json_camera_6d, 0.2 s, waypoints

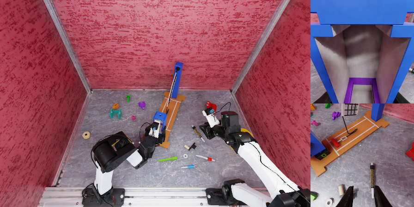R 266 123 831, -36 -8 93, 88 -36 31, 30. L 22 134 898, 35 -66 67, 94 28 -22, 64. Camera 893, 1 -64 -77
{"right": {"position": [0.266, 0.123, 0.831], "rotation": [-0.313, -0.928, -0.200, 0.878, -0.363, 0.312], "gripper": 0.030}, "left": {"position": [0.022, 0.134, 0.898], "rotation": [0.043, -0.698, -0.715, 0.935, 0.280, -0.216], "gripper": 0.064}}

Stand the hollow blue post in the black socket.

{"right": {"position": [0.266, 0.123, 0.831], "rotation": [-0.319, -0.927, -0.197, 0.878, -0.368, 0.308], "gripper": 0.030}, "left": {"position": [0.022, 0.143, 0.908], "rotation": [0.043, -0.704, -0.708, 0.933, 0.282, -0.224], "gripper": 0.054}}
